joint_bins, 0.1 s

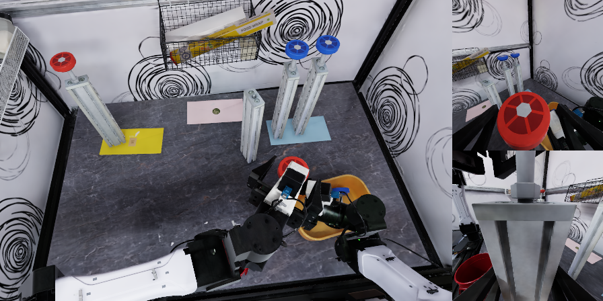R joints 8 70 17 59 -64 4, 251 -117 230, 31 95 3, 95 -31 2, 61. L joints -74 92 75 13 -41 1, 247 -124 368, 85 -53 -5, -53 -85 -5, 92. Camera 15 4 865, 50 1 -87, -1 -100 -1

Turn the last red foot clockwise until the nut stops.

128 128 128 128 128 128 108 124 136 137 128 109 128 254
